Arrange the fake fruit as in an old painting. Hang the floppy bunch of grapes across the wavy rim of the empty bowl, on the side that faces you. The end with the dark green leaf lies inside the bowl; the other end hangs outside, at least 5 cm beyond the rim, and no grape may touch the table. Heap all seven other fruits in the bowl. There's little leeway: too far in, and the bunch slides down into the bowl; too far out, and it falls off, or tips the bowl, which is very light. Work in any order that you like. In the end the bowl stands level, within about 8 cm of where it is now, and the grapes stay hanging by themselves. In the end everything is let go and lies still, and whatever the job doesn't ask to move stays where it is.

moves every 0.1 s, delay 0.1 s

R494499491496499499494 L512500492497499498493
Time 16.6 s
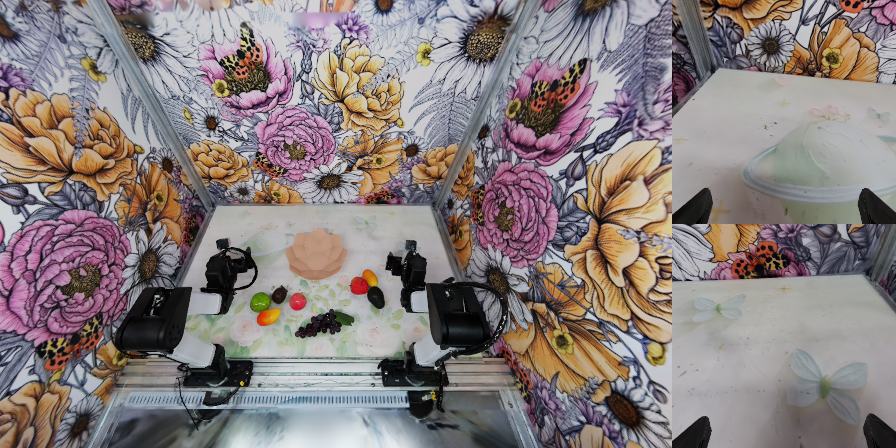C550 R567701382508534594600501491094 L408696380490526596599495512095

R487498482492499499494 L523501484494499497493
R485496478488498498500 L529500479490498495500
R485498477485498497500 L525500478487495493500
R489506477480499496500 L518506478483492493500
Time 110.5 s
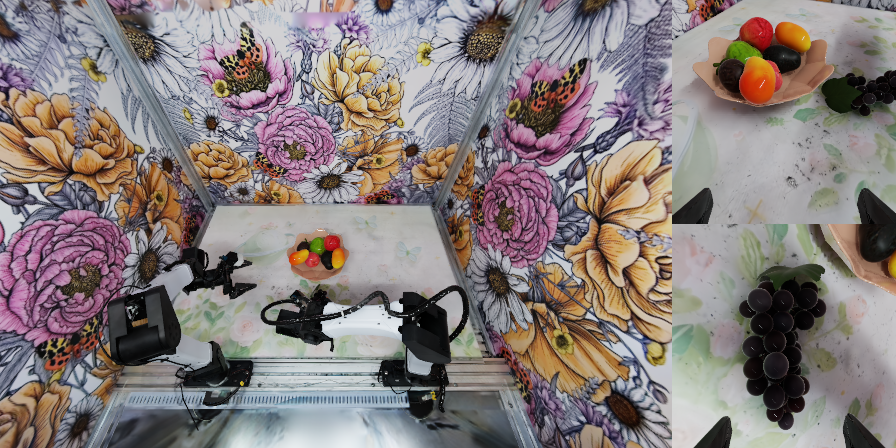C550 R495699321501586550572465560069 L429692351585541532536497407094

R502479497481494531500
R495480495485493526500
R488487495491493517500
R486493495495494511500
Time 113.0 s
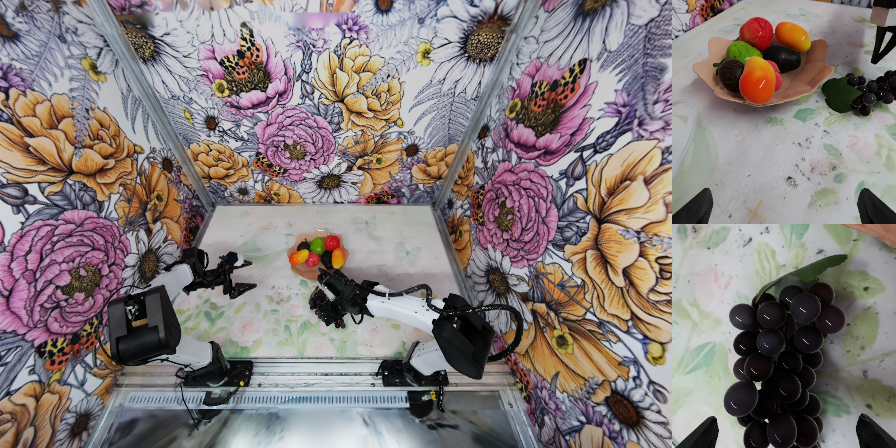C550 R494710328460589522575519563085 L429692351585541532536497407094

R487522502
R489519500
R491517499
R495514497
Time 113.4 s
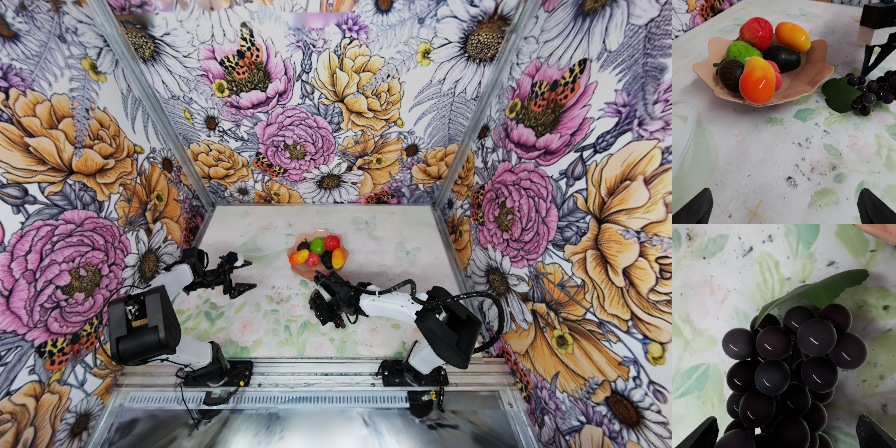C550 R490714330458588523574519564085 L429692351585541532536497407094

R498512496
R500510495
R501510494
R501510494497499498500
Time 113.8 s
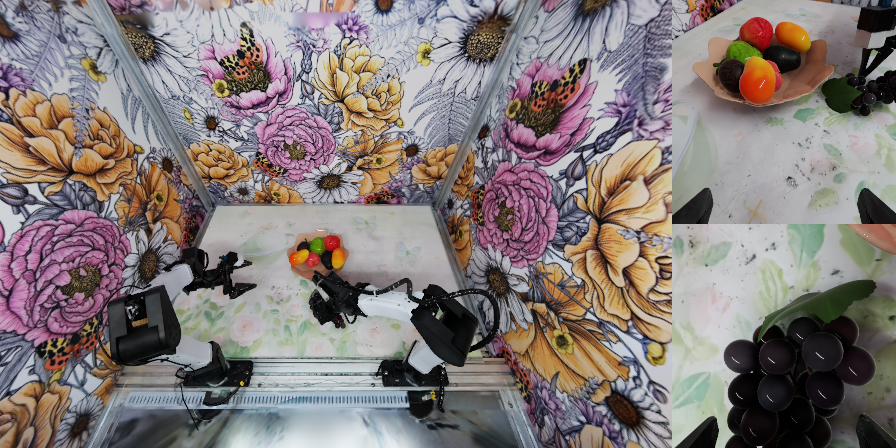C550 R489714331456587524574520564085 L429692351585541532536497407094

R502511493497499498500
R502509494498499498500
R501506495
R499502498
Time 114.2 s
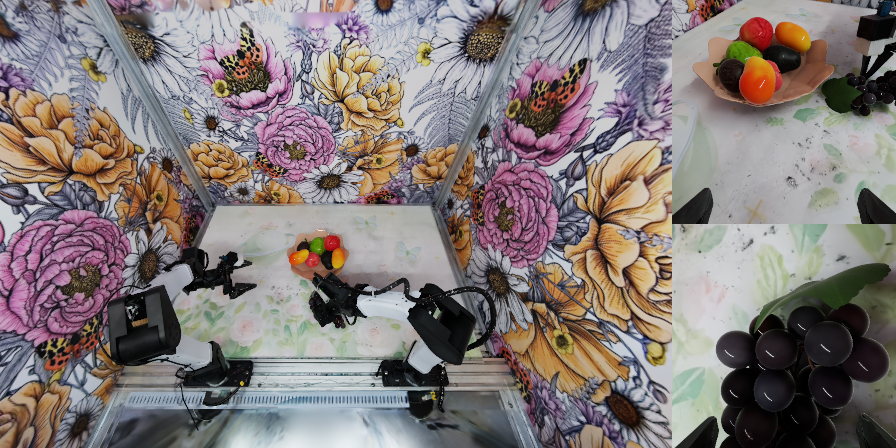C550 R490717329458588522574519565085 L429692351585541532536497407094

hold
hold
hold
hold
R500500500499501500460
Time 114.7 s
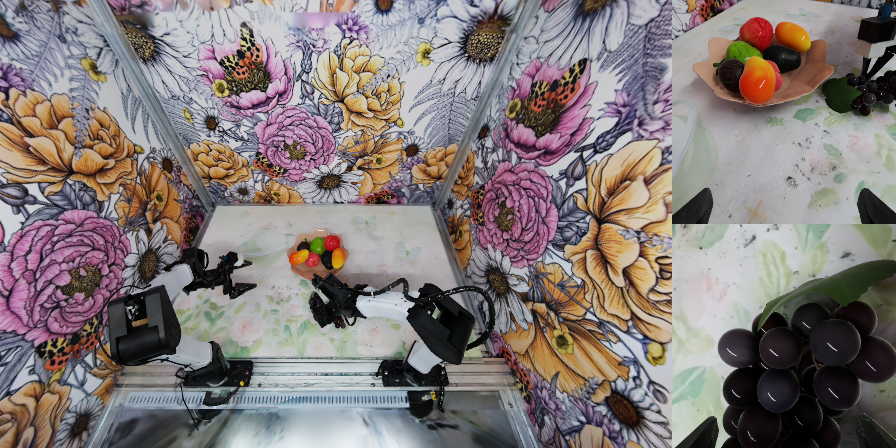C550 R489717329458588522574519565077 L429692351585541532536497407094

R500500500499501500460
R500500500499501500460
R504502499499501499460
R503501500499501499460
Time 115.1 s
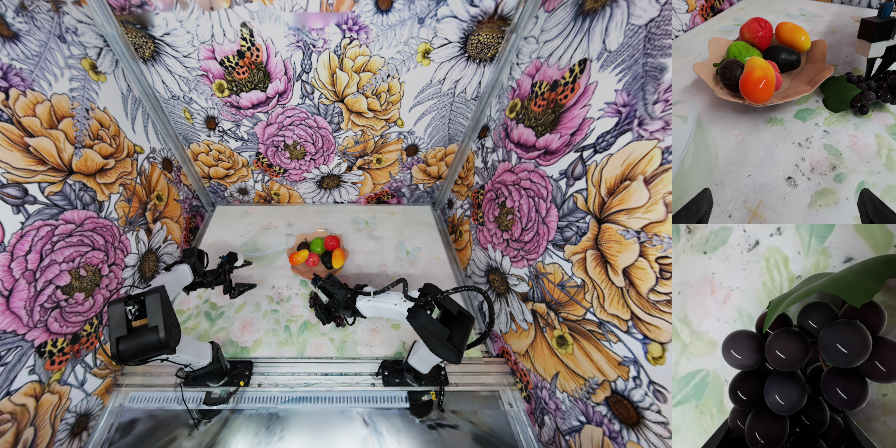C550 R489717329457588522573520565062 L429692351585541532536497407094

R503501500499501499460
R503486499500502499490
R503471498500503498490
R504452499501512496490
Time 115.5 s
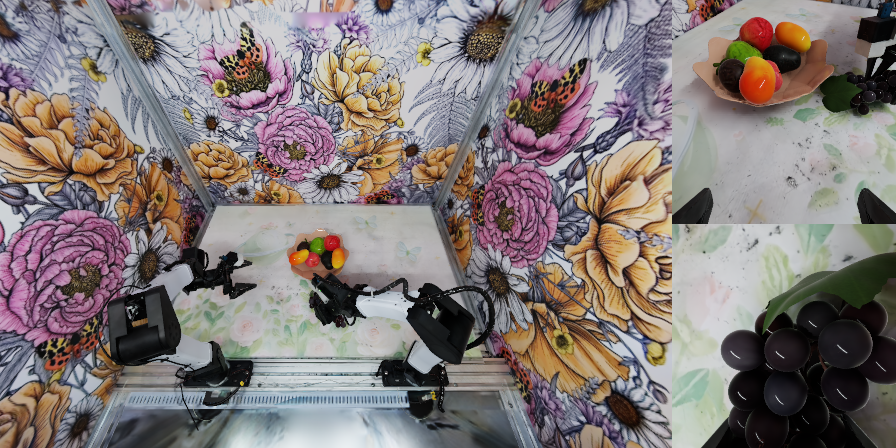C550 R490715328460590520576519563062 L429692351585541532536497407094

R500435503504519495490
R494430516506527494490
R496436527505532491490
R498459541500538485490
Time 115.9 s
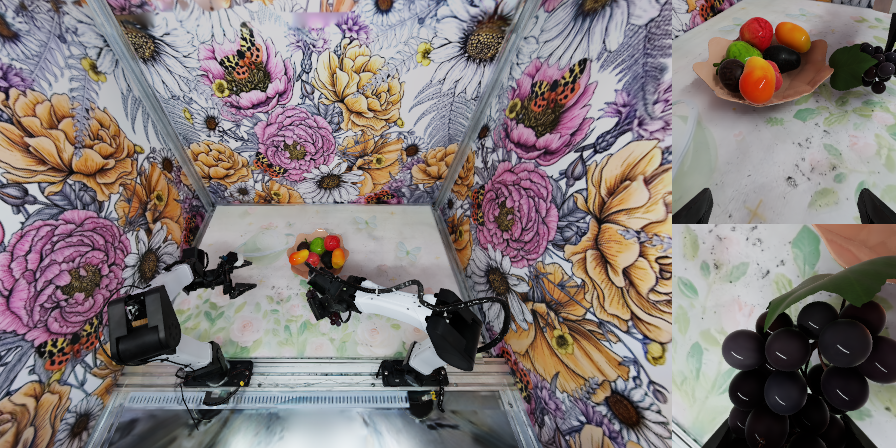C550 R485696331466590529586517549062 L429692351585541532536497407094

R498482549494542480490
R500498549490542479490
R504501547488541480490
R508502539489533485490
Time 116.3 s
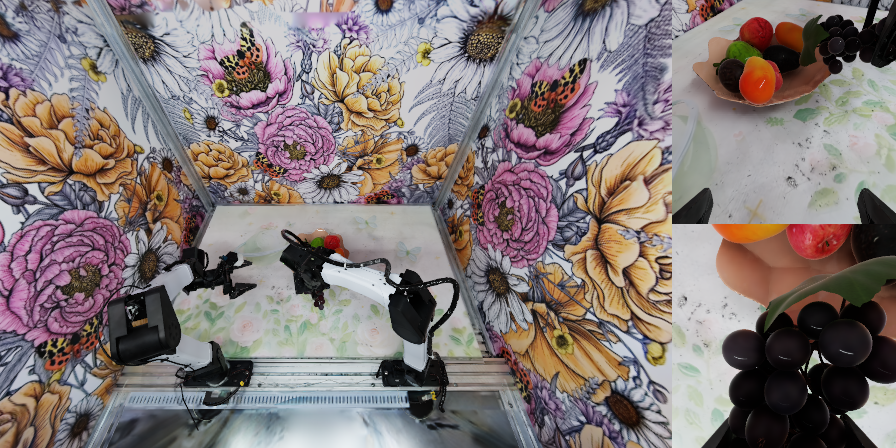C550 R478694348493596527599504512062 L429692351585541532536497407094

R509504531490524488490
R513512517491514491490
R512517508491507493490
R510517501493503496490
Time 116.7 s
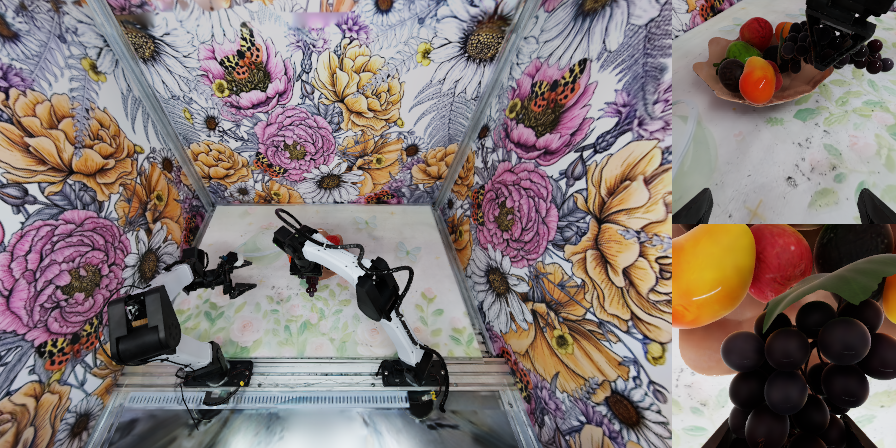C550 R478699358506598518600496492062 L429692351585541532536497407094

R505514501495501498490
R502509502
R502509502
R503508502
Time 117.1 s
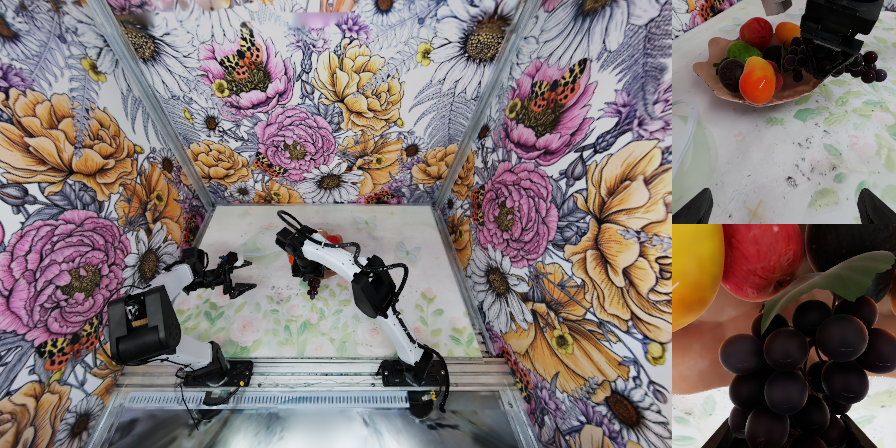C550 R479703358506599514599495491062 L429692351585541532536497407094

R504506502
R503503503
R504502503
R504502503
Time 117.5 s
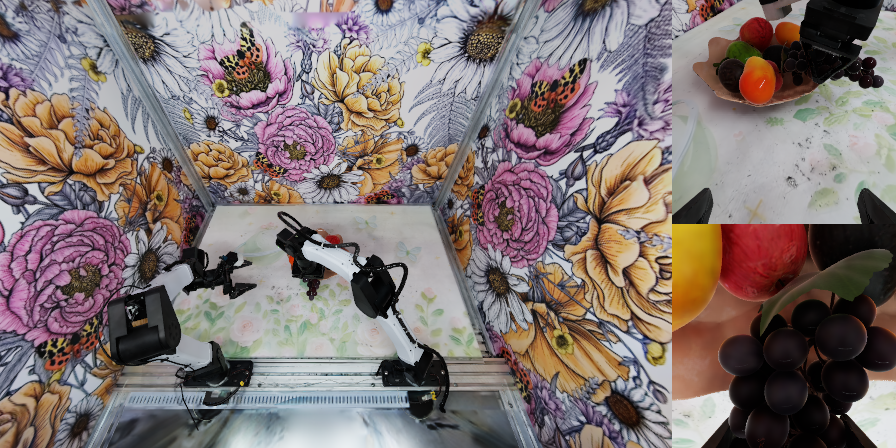C550 R479704358506599513599495491062 L429692351585541532536497407094

R504502503
R504502503
R503501502
R503501502
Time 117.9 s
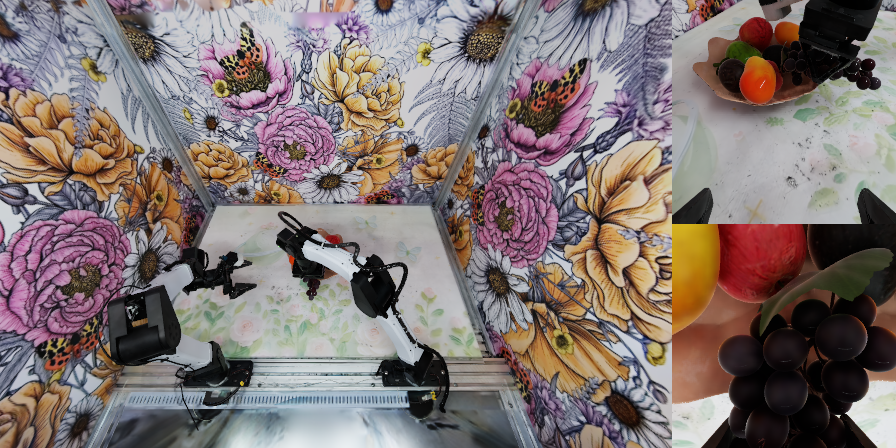C550 R479704358506599513599495490062 L429692351585541532536497407094

R502500501
hold
hold
hold
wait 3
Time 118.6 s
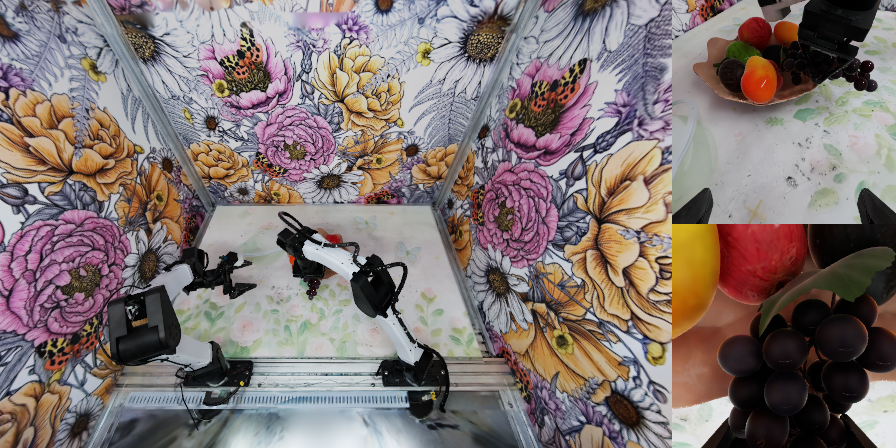C550 R479704358507599513599494491062 L429692351585541532536497407094

hold
hold
hold
hold
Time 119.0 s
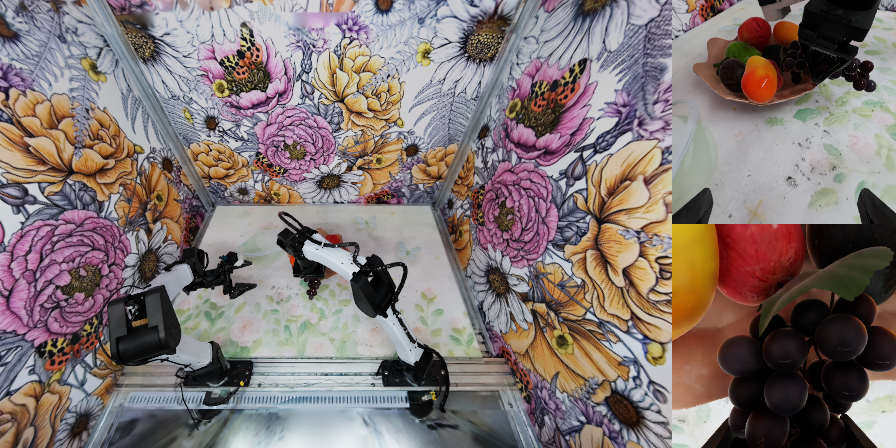C550 R480704358507599514599494491062 L429692351585541532536497407094

hold
R500500500501500501526
R500500500501500500526
R500500500500500500523
R498498500
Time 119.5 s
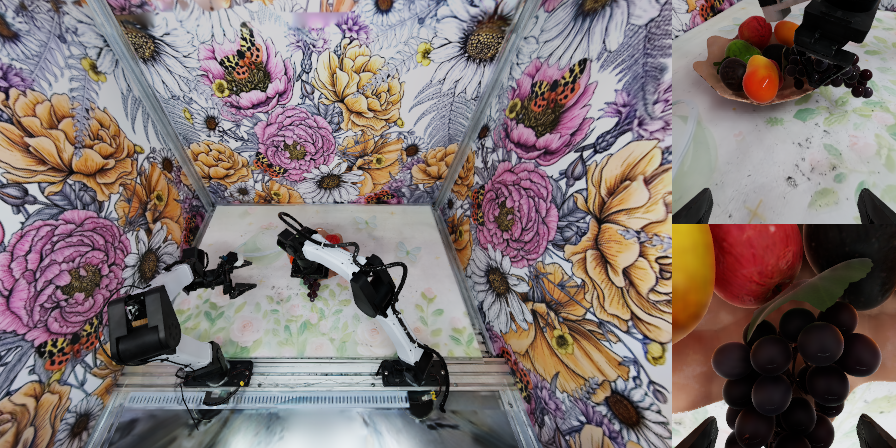C550 R480705358508599514599493491087 L429692351585541532536497407094

R498498500
R498498500
R498498500
R498499500
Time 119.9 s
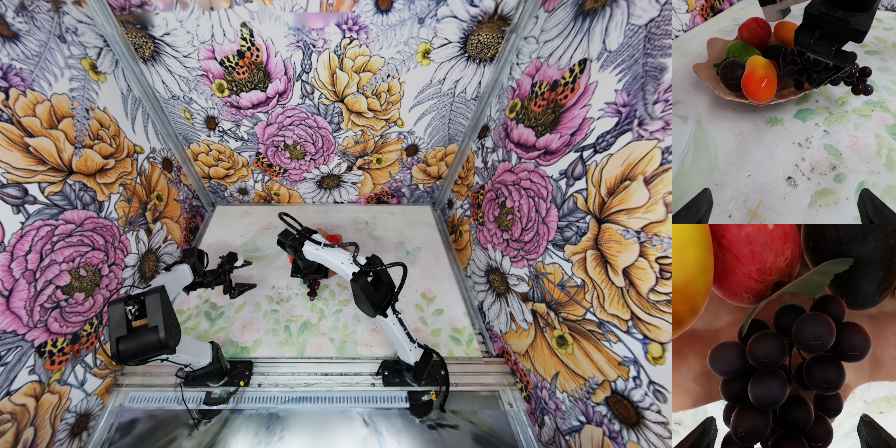C550 R480705358508599514599493491087 L429692351585541532536497407094

R498499500
hold
hold
hold
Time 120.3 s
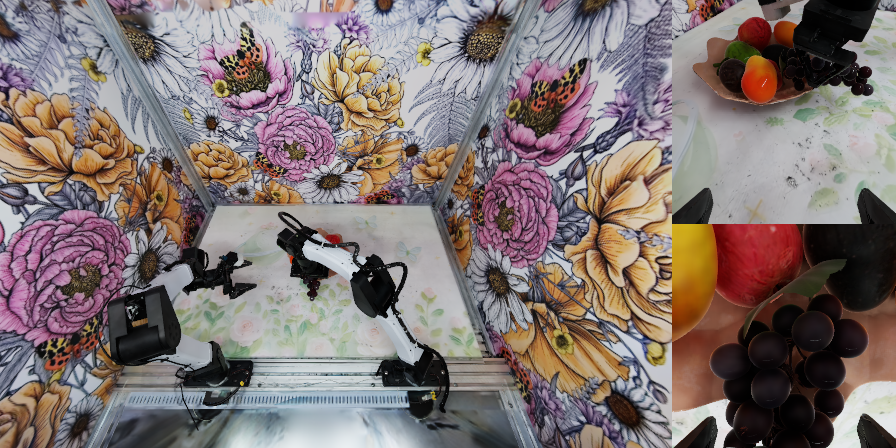C550 R480704359508599514599493491087 L429692351585541532536497407094

hold
hold
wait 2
R499490498500500500507
R497478497500500500507
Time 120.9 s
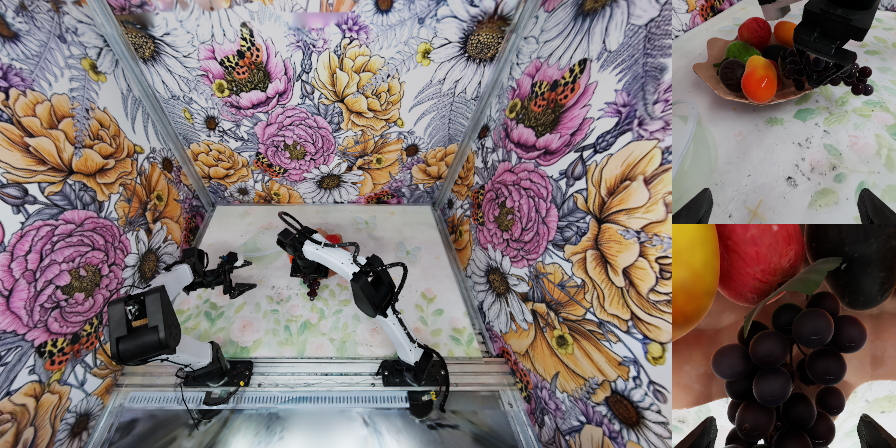C550 R479703359507599514599494491091 L429692351585541532536497407094

R498463495
R501455491
R514461488498501498500
R525471485497501496500
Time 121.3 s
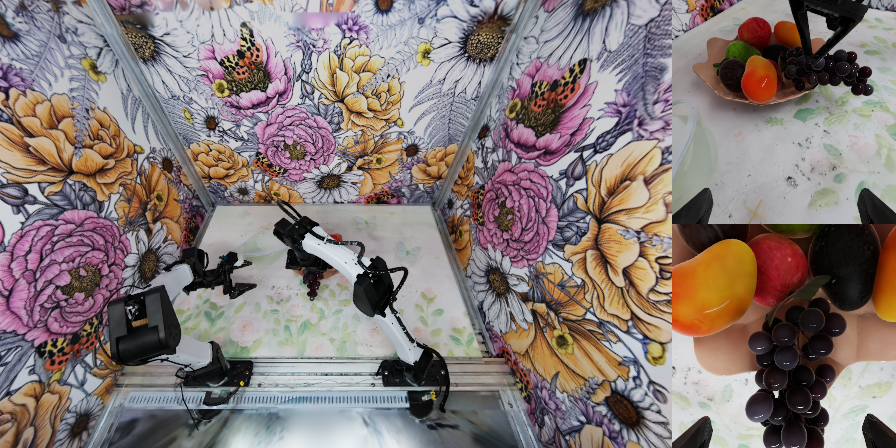C550 R478689360503598517600499491093 L429692351585541532536497407094

R540486485496501495500
R548485488
R548485494503493506500
R537486501507486514500
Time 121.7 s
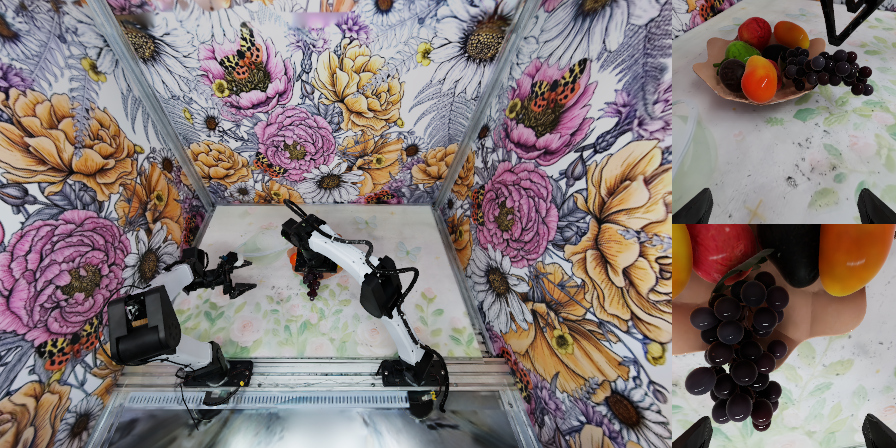C550 R495689354510599510599491491093 L429692351585541532536497407094

R527491504510476521500
R517495508513469525500
R516498509517464528500
R515497510522460530500
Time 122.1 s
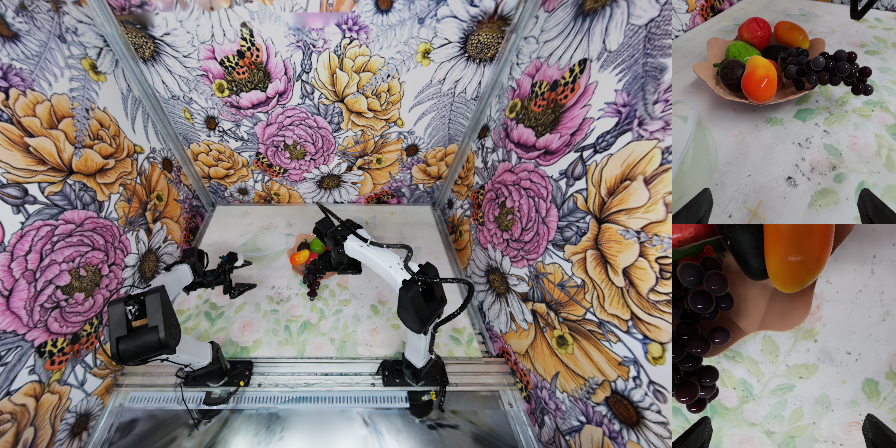C550 R508690351488598515599510514093 L429692351585541532536497407094

R514494511527458530500
R513491513531457531500
R512490513535457530500
R512490511538458529500
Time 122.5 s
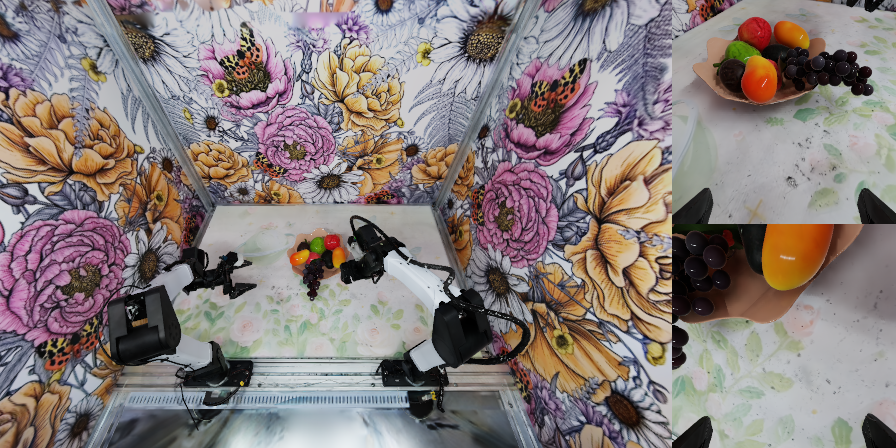C550 R521693351457587525584528547093 L429692351585541532536497407094

R512489508541459527500
R513487507545460527500
R515485505548462526500
R516485503550465525500
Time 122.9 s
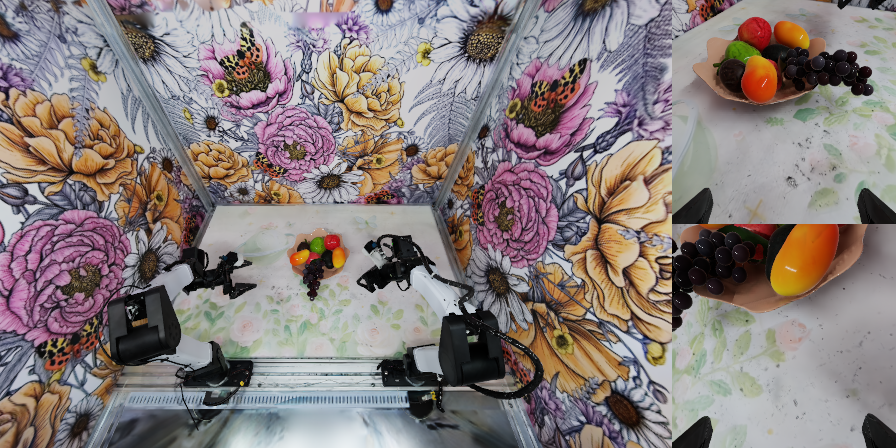C550 R530695352434568533563526573093 L429692351585541532536497407094

R512484500543471520500
R509487498534477515500
R501488495524483510500
R495489494516488508500
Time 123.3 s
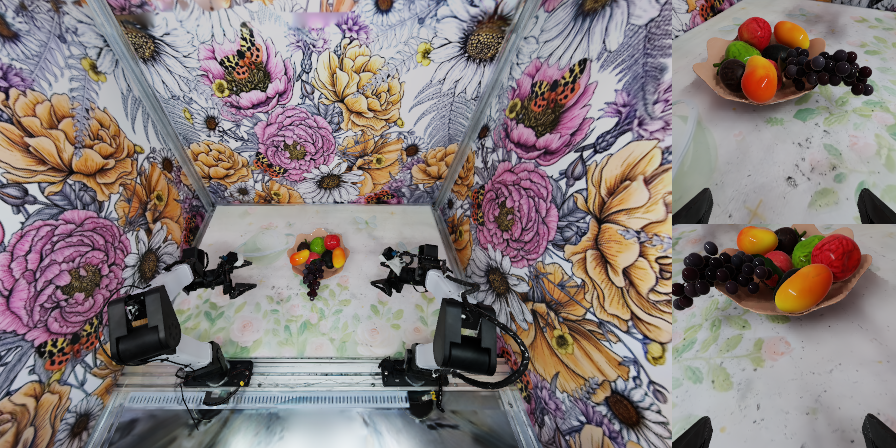C550 R538694353420548537545507589093 L429692351585541532536497407094

R492489494510492506500
R493491495506495505500
R494493495503496505500
R494494495502497505500
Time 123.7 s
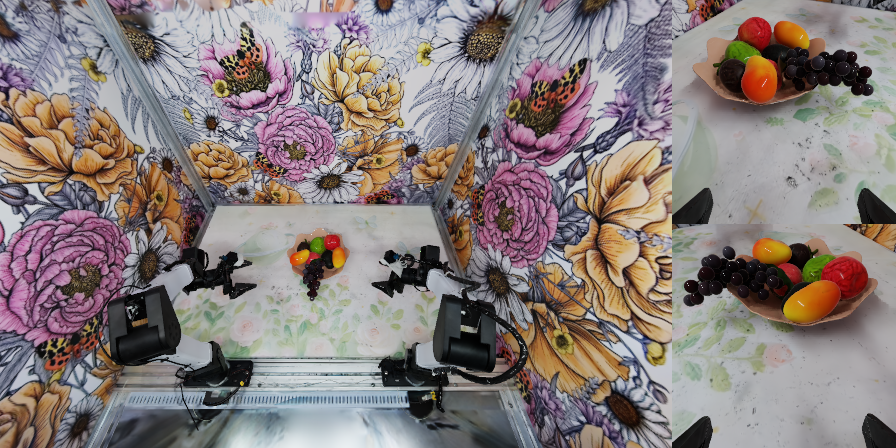C550 R537692353417543536540501592093 L429692351585541532536497407094

R495495496502498504500
R497497497501499503500
R498499497
R499500498
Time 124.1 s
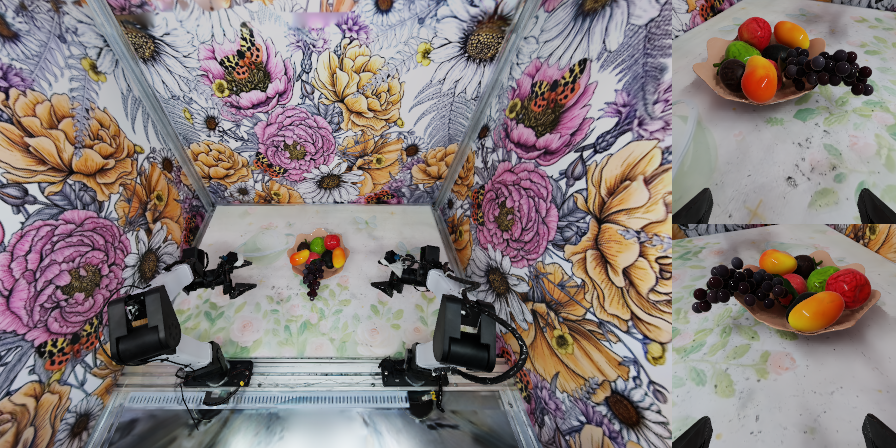C550 R536691352415540535538502592093 L429692351585541532536497407094

hold
hold
hold
hold
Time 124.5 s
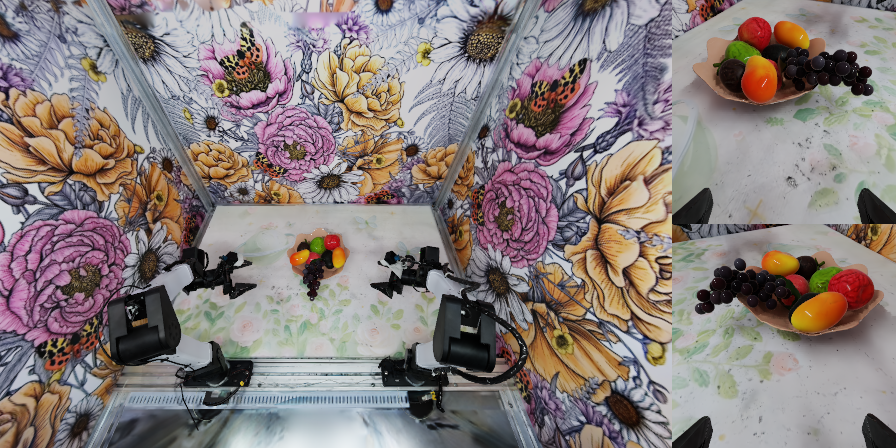C550 R535691352415540535538502592093 L429692351585541532536497407094

hold
hold
hold
hold
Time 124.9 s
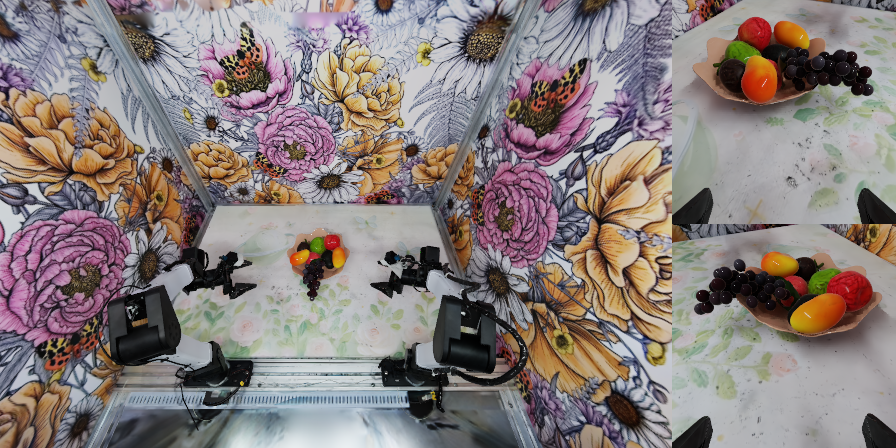C550 R536691352415540535538501592093 L429692351585541532536497407094

hold
hold
hold
hold
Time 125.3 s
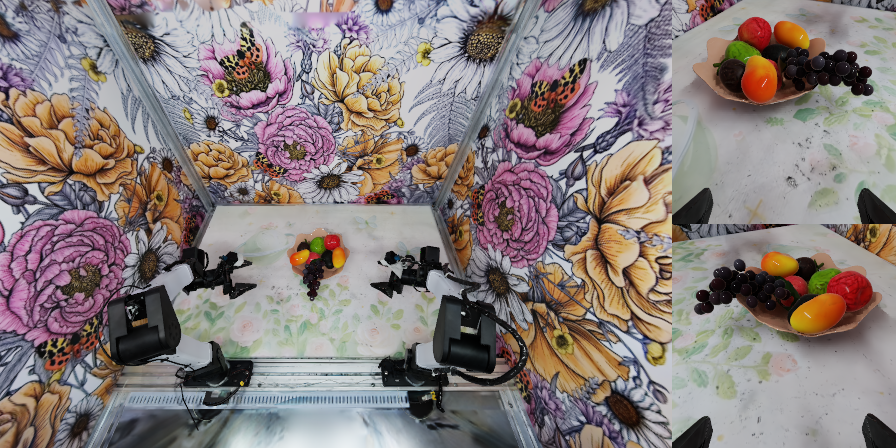C550 R536691352415540535538501592093 L429692351585541532536497407094

hold
hold
hold
hold
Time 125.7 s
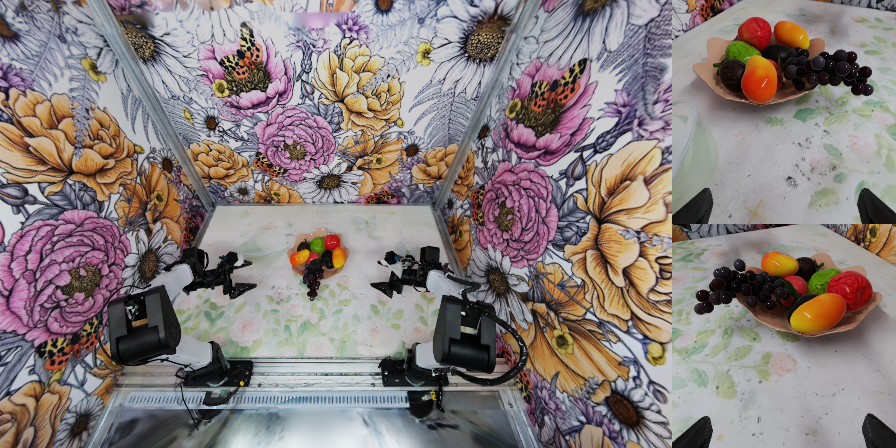C550 R536691352415540535538501592093 L429692351585541532536497407094

hold
hold
hold
hold
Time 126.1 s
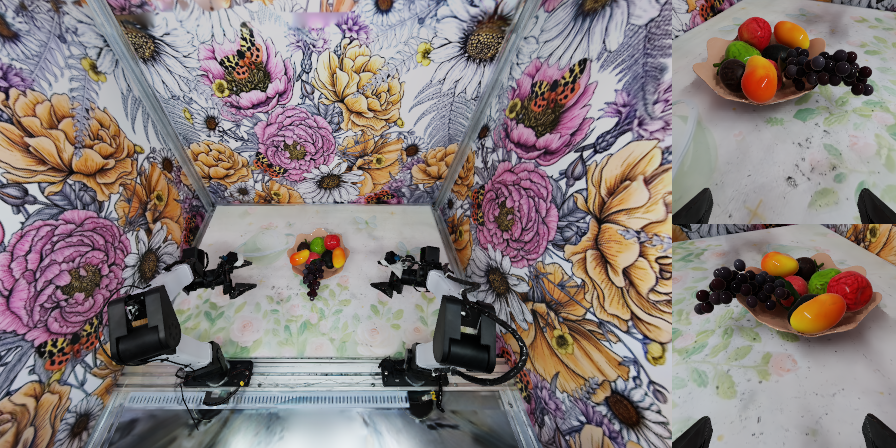C550 R536691352415540535538501592093 L429692351585541532536497407094

done
